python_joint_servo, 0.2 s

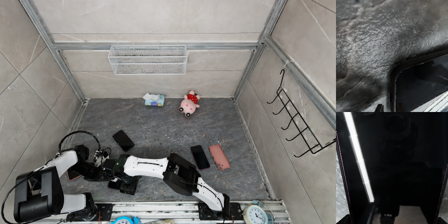R joints 74 131 105 -66 0 -6, 121 116 25, -1 -1 -100, 98 -18 -1, 74. L joints 14 78 34 -59 28 28, 145 262 27, -10 -50 -86, -15 -84 51, 14. Camera -117 -57 888, 64 -1 -77, -1 -100 0
right.servo_j([1.297, 2.286, 1.841, -1.145, 0.002, -0.103])
right.gripper.move(0.074)
left.servo_j([0.248, 1.366, 0.585, -1.035, 0.486, 0.492])
left.gripper.move(0.014)

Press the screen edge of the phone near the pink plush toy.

right.servo_j([1.295, 2.283, 1.812, -1.124, -0.002, -0.102])
right.gripper.move(0.072)
left.gripper.move(0.013)
